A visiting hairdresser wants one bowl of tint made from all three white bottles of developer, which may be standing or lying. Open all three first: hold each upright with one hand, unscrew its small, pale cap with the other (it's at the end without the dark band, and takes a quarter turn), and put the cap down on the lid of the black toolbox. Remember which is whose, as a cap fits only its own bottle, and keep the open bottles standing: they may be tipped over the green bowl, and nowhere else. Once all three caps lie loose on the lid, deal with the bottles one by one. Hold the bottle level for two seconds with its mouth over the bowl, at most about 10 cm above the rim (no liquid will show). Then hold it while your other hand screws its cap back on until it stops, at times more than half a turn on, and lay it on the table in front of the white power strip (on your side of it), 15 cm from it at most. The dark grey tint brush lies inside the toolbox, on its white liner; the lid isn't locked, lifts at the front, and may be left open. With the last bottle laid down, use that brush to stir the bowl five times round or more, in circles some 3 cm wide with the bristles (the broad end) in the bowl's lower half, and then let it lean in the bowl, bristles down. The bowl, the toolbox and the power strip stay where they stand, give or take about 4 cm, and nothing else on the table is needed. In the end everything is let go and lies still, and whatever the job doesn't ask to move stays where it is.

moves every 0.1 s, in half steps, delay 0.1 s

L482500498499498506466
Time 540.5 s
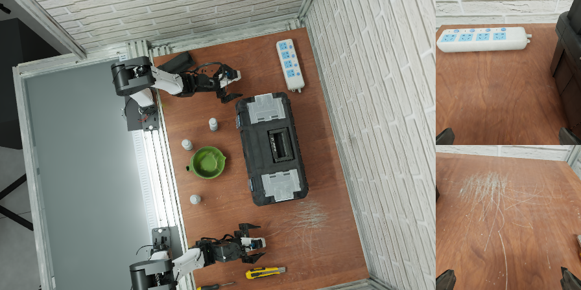C583 R543814194589545511516492402095 L520812351589542517518500402094

L464500495498498512466
L445486489497496514482
L432474482497494514500
L427466477498492512500
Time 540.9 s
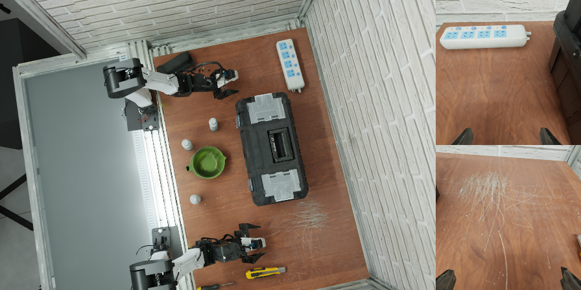C583 R543814194589545511516492402095 L514807350588544518520500402061

L427464470498490512500
L429454459499490506500
L434444454500488500500
L448432444500488492500
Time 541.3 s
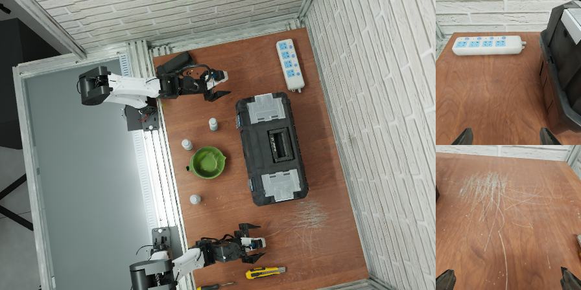C583 R543814194589545511516492402095 L505795342590540519521501402061

L461422443499488485500
L477430444499488485500
L486440448499488485500
L491460463499486487500
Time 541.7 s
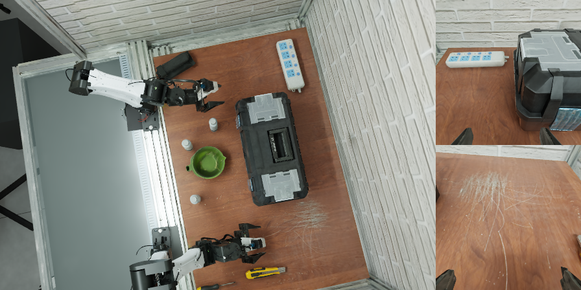C583 R543814194589545511516492402095 L501784328593532517518499402061

L496462460499488485500
L500458453497490483500
L503450446496494481500
L504446442495496476500
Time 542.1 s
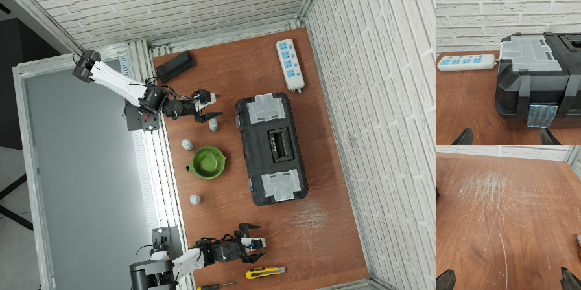C583 R543814194589545511516492402095 L500783318594529515516500401061

L503446437493496476500
L503448429493498476500
L504454452492494480500
L502454453490494480500
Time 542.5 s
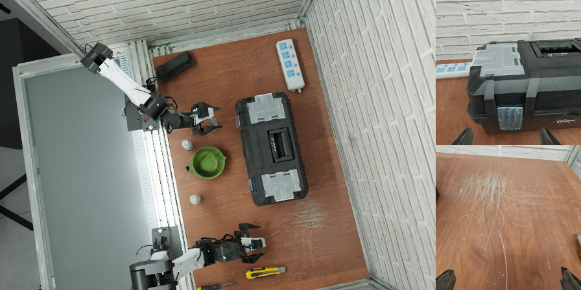C583 R543814194589545511516492402095 L500780305597524511511501401061

L497456446490496480500
L493454425490502480500
L496460442492500482500
L493464445492498482500
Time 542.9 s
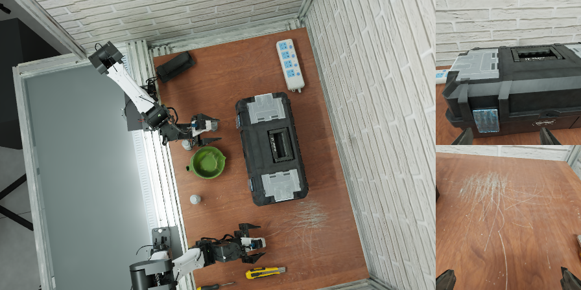C583 R543814194589545511516492402095 L500779294598518508508500400061

L490466441491500484500
L488468422493504484500
L491468443495502487500
L485476446495502487500
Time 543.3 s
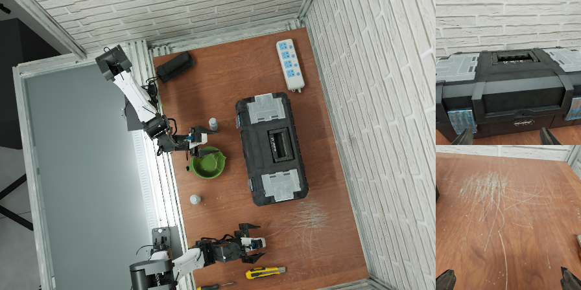C583 R543814194589545511516492402095 L498778282599513503503500400061

L477482442495502487500
L471490424494506489500
L479488445494504491500
L471490453492504490500
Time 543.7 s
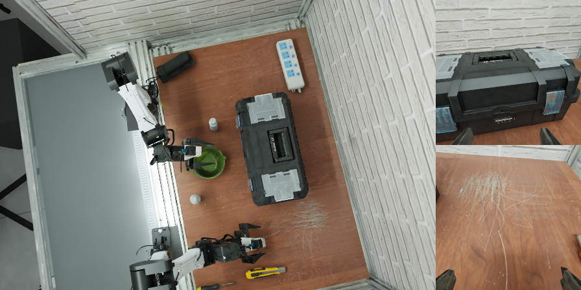C583 R543814194589545511516492402095 L493780272599510498498501400061

L463496453492506490500
L449512440493510492500
L462514457497506495500
L458516467497506495500
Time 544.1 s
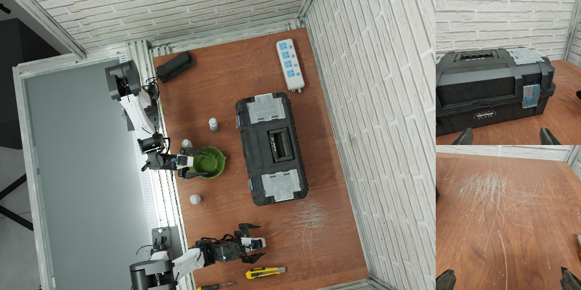C583 R543814194589545511516492402095 L487782263599507491491499400061

L454520468497506495500
L439532459499510496500
L453530470500508498500
L454530474500506498500
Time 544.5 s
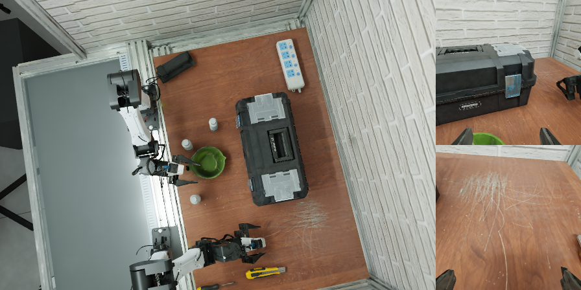C583 R543814194589545511516492402095 L478786256599505485485499401061

L451528471498506498500
L439538459500510498500
L453532470500508498500
L457528471498506498500
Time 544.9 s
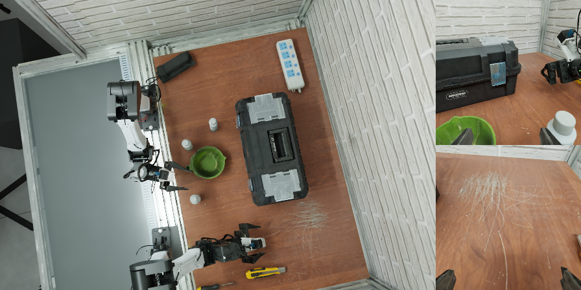C583 R543814194589545511516492402095 L470792250598505478478501402061

L454526466496506497500
L449530461496508497500
L452532457496508497500
L461528461494506499500
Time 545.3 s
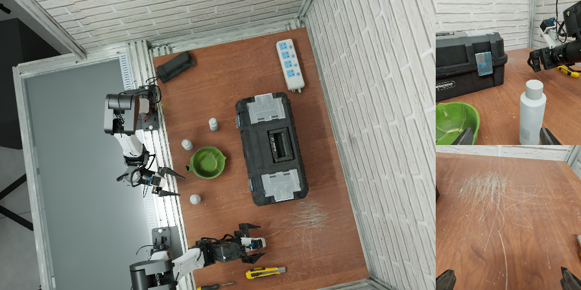C583 R543814194589545511516492402095 L463798244596504473473501404061

L473518472496504499500
L491518476
L505520478496502499500
L508520481
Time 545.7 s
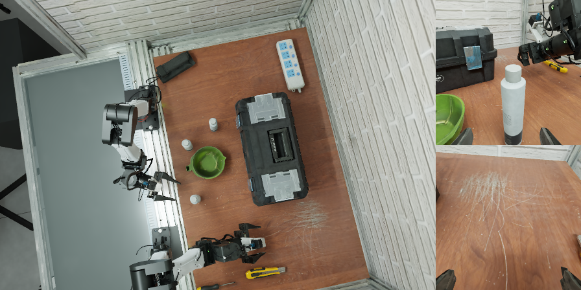C583 R543814194589545511516492402095 L460802240596503471471499404061

L512518484
L517510487
L521508488
L520512490502502498500
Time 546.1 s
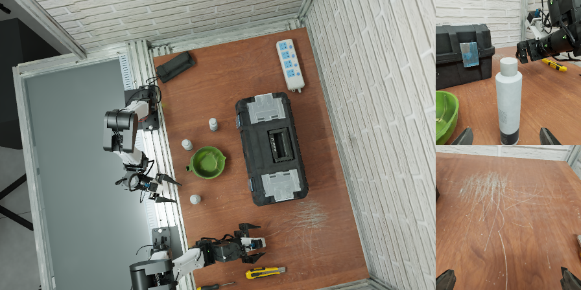C583 R543814194589545511516492402095 L461804239596503471471499404061

L519512490
L517514489
L517512489
L513508488
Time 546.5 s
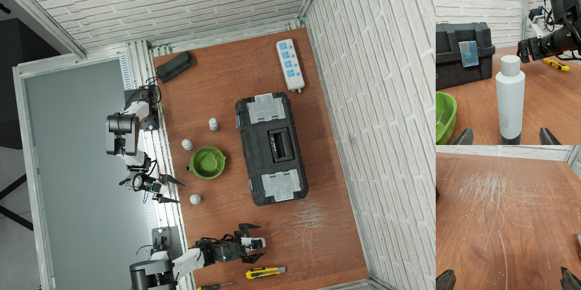C583 R543814194589545511516492402095 L464806238596502471471499404061

L508506491
L504504493
L504504493
L504506493
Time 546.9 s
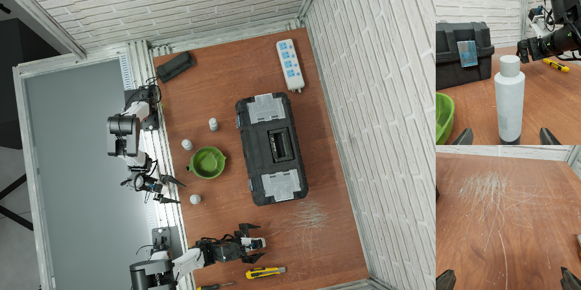C583 R543814194589545511516492402095 L464806238596502471471499404061

L503506495
L503506496
L502502498
hold
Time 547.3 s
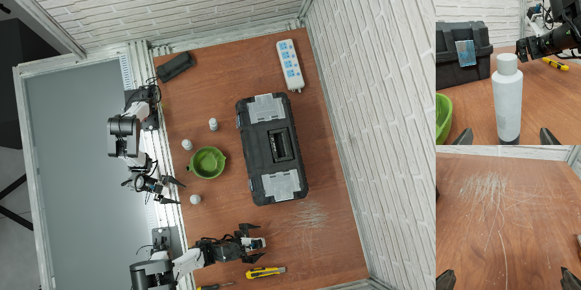C583 R543814194589545511516492402095 L465807237595502470470500405061

hold
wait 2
L514508493
L526514485
L541524480
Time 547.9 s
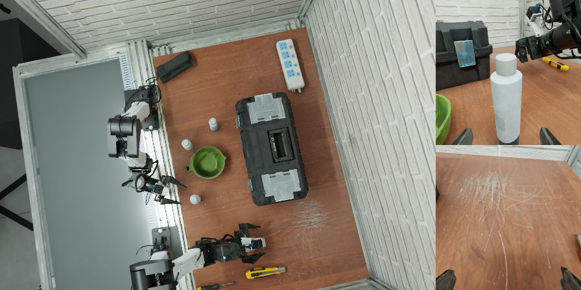C583 R543814194589545511516492402095 L467808236596502471471500404061

L543526482
L536522485
L528516485
L515508489
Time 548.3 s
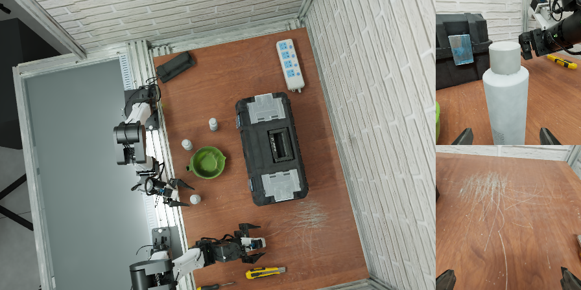C583 R543814194589545511516492402095 L474812234596503472472501404061

L512506490
L510506492
L514508493
L513510495
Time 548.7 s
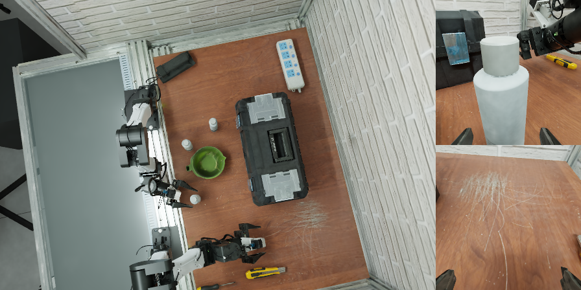C583 R543814194589545511516492402095 L476813233596503471471501404061

L513510495
L513510495
L511506496
L505504497
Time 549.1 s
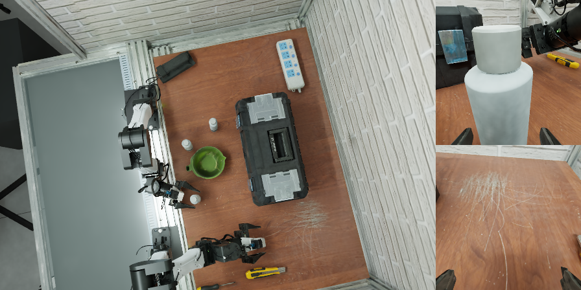C583 R542814194589545511516492402095 L478815233596503471471501404061

L500500498
hold
hold
hold
R491512496501504513460 L498500500500500500460
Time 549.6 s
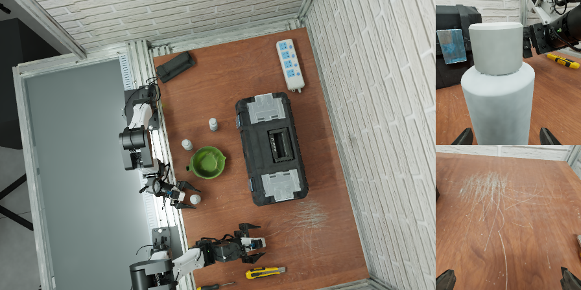C583 R542814194589545511516492402095 L479815232595503470470500405061

R479522494501506523460 L500502500500500500460
R475510493504510527460 L500502500500500500460
R479486492505512526478 L498502500502500500468
R483466492507514524487 L500502500502500500468
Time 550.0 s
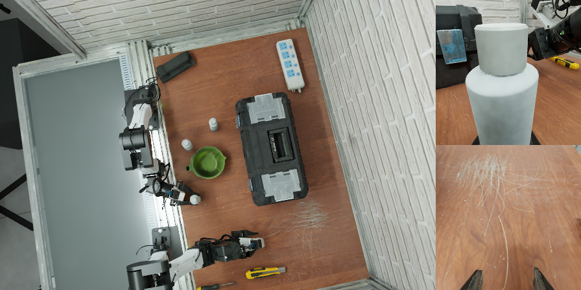C583 R539816193583555509514495401036 L479815232595503470470500405033

R481462494507514524500 L500502502502500500468
R475468493506514528500
R471472494506516532500
R467470493507516534500 L500494500504500501490
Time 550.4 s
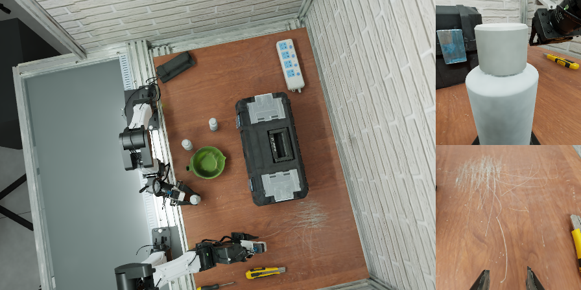C583 R537809193578562506508500400034 L479815232595503470470500405033

R465464493507516534500 L500484500508500502490
R461460490507518534500 L500466498508500502490
R459460489507518536500 L501450496
R455458489509518537500 L507438485498506500490
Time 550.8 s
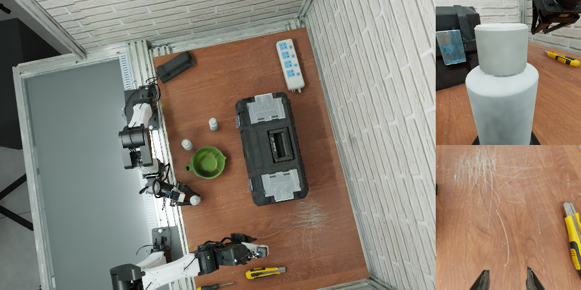C583 R535801192569572504501505400034 L479814232595505470470505405033

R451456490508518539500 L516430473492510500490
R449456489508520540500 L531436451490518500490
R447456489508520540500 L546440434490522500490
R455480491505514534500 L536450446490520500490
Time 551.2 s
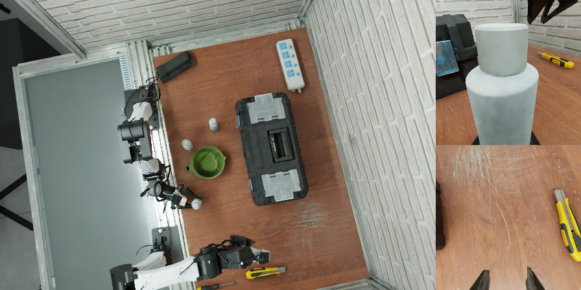C583 R531791191560580502492509401034 L483809227593507465464505407033

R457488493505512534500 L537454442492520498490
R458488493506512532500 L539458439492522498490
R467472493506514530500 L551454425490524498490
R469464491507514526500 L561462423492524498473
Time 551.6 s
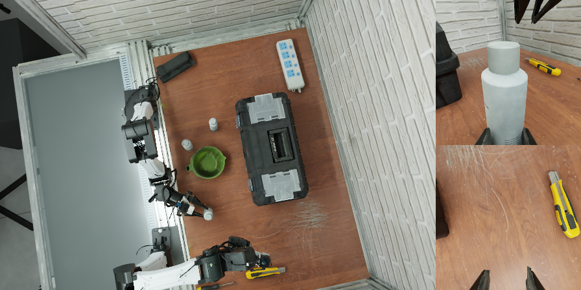C583 R527787191549587502486510401034 L490803218590505456456501410000

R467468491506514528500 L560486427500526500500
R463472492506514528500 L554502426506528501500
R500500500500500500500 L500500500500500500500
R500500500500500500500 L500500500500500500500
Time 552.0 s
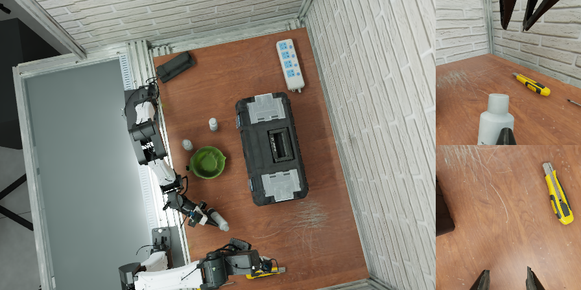C583 R526782191543590501480511403034 L500801209586504449449500414000

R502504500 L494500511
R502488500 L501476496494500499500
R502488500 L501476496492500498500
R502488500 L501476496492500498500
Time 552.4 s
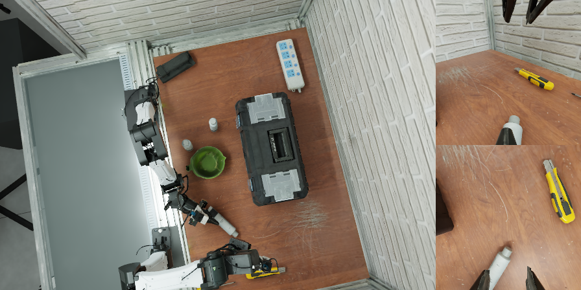C583 R525784190543590501480511403034 L499804211586506450450502414000

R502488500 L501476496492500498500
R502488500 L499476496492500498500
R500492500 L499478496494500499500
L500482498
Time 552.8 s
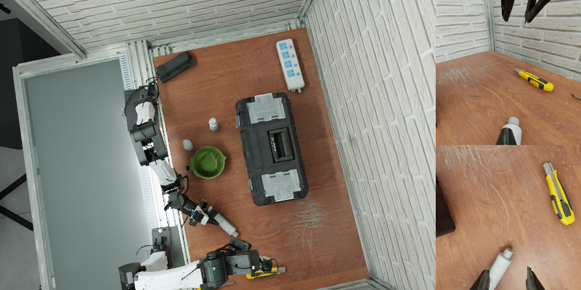C583 R526782191544590502481511403034 L499803210586505450450501414000

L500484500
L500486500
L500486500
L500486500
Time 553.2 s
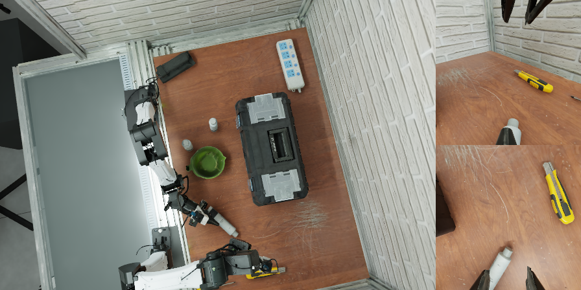C583 R526782191543590501480511403034 L499803210586505450450501414000

L500488502
L500492500
hold
hold
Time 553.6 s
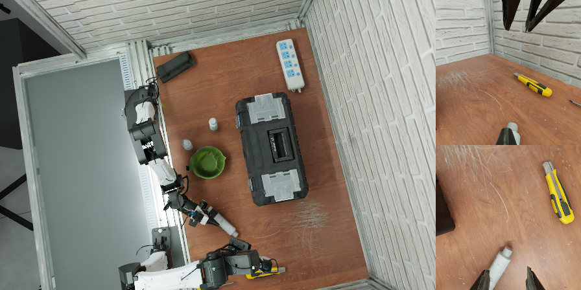C583 R526782191543590501481511402034 L499800210586504450450500414000

L500506500
L500506502
R491514504506506511525 L492504498500504498540
R480526510511512525525 L484504497498508498540
R474540515515518536514 L474506497498512498540
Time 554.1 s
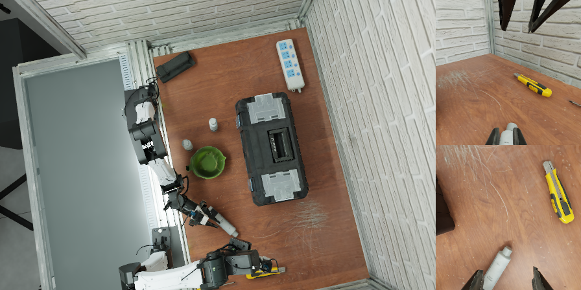C583 R525783191541591502480511403058 L499800210586503450450499414039

R470550518518522543500 L462508494498516498521
R465554519519524545500 L448510493498522498514
R463552521519526547500 L440504492497526495500
R463550521519526547500 L435502490495528495500
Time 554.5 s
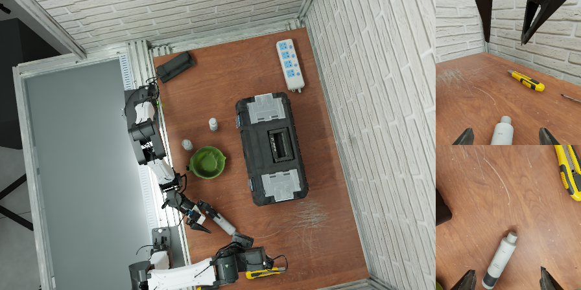C583 R522791194521598507469513406058 L494803210582504443443500418060

R465548521519526547500 L432500492493530494500
R463548521518528549500 L430502492495530495500
R463548523518528549500 L428502493495532493500
R461548522518526549500 L430500493495532493500
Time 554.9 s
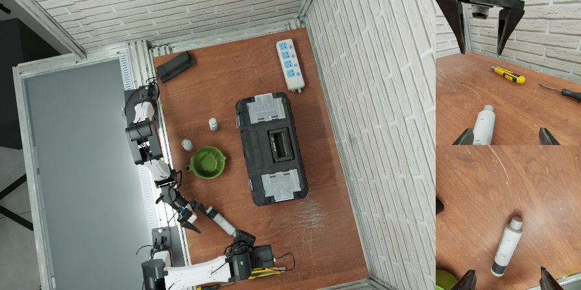C583 R520798197502599514455513411058 L485805209574503433433499426060

R461546522518526551500 L430500493495532493500
R458544524516526550500 L434500494495530493500
R460542524516526550500 L436498495493528492500
R458542524514524548500 L444498496495524495500
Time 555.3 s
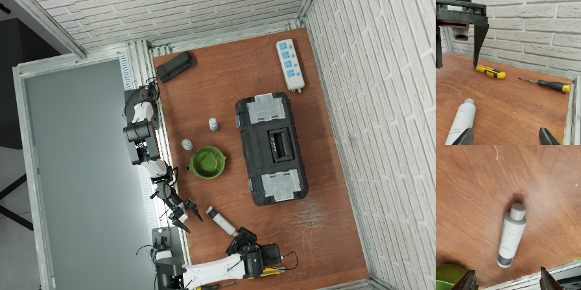C583 R517806200482596522444509418058 L476806208564502423423499436060

R461538520513522544500 L451500498495520495500
R464532517512520539500 L459502500497516495500
R467520513508514530500 L471502502499512496500
R465518509505510526500 L477504503499510496500
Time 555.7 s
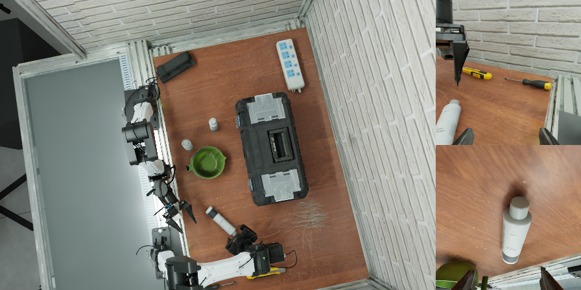C583 R516812202472591530437506423058 L471806207559499419419498441060

R466518507502508521500 L479506504501508496500
R464522505500506520500 L479506504501508496500
R464528505500506520500 L479508504501508496500
R466528505498504518500 L479508504501508496500
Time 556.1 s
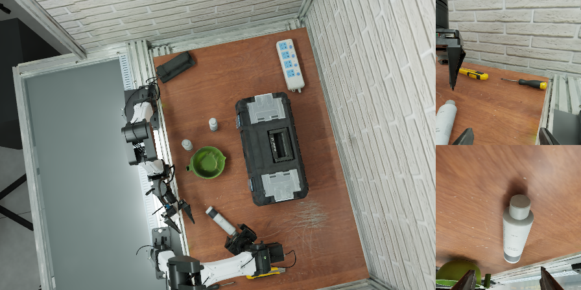C583 R515813203470590532435505424058 L469806207557499418418498443060

R468530506499504516500 L479510504501508496500
R471524504499504516500 L481510504501508496500
R473520504499504516500 L483512505503508496500
R473514504499504514500 L487512505503506496500
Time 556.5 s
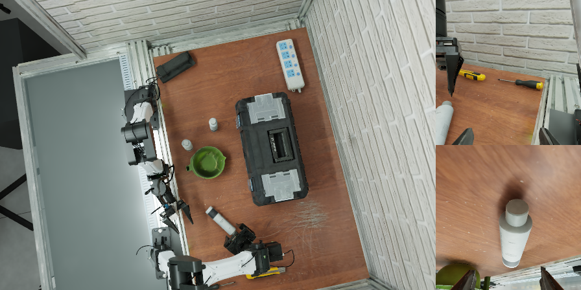C583 R514816203469590532435504424058 L468805207556498417417498445060

R473512502499504514500 L487512505503504496500
R471510502499504516500 L489512506
R471508502499502516500 L489510506
R473508502499502514500 L491510504
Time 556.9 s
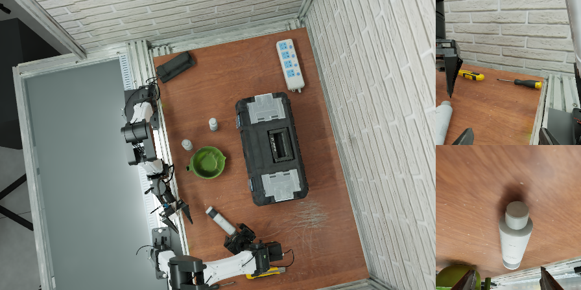C583 R514817203468589532434503425058 L467806207555498416416499445060

R477504501499502512500 L494510501
R484500501500500508500 L496508499
R491498502 L498510500
R496498501 L500512500
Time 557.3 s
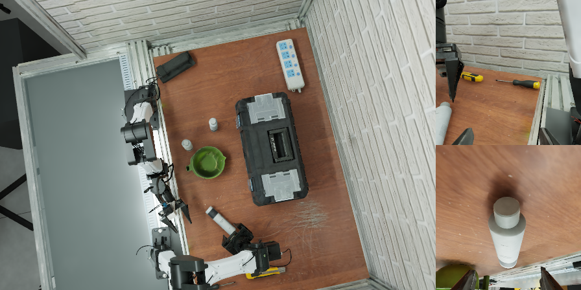C583 R511817203464588532433500426058 L467805207554497416416499446060

L500514500
L502512500
L502508500
hold
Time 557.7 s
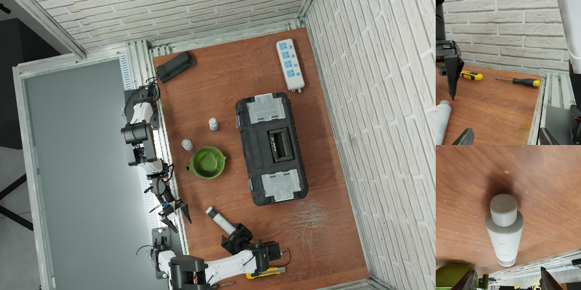C583 R511817203463587532433499426058 L466806207554498416416500446060

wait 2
R503514505501500496500
R504530509
R501544513
R503550513
R504546511499502494500
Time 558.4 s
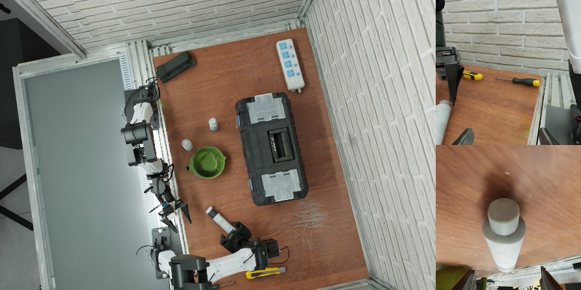C583 R509822204462587532434498425058 L466806207554498416416500446060

R509538508500502492500
R511526504500502492500
R511522504502502492500
R507522504
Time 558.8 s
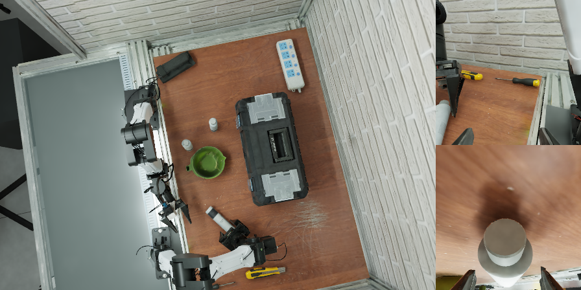C583 R509826205463587532434499425058 L466806207554498416416500446060

R503524505
R501524504500502498500
R503524505
R504520503
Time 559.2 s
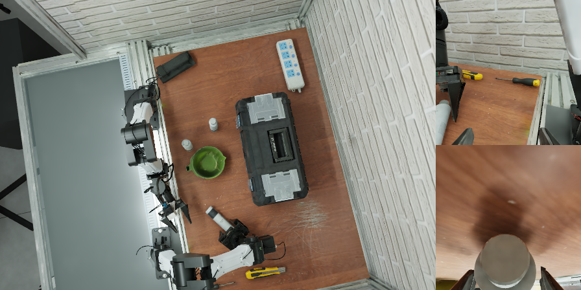C583 R508829206463587532434499425058 L466807207554498416416500446060

R504514503
R506510501
R506506501
R506506501
